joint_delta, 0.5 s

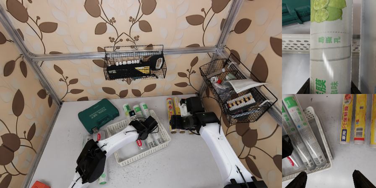R joints 2 81 77 -56 -11 9, 348 -261 215, 49 21 -85, -1 -97 -25, 74. L joints -53 138 119 -54 -42 -64, 427 -25 78, 66 26 -71, 35 -94 -2, 47. Camera -55 -57 869, 70 -3 -72, -7 -100 -2

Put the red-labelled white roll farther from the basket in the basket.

R500500500500500500501 L500491485517496505488
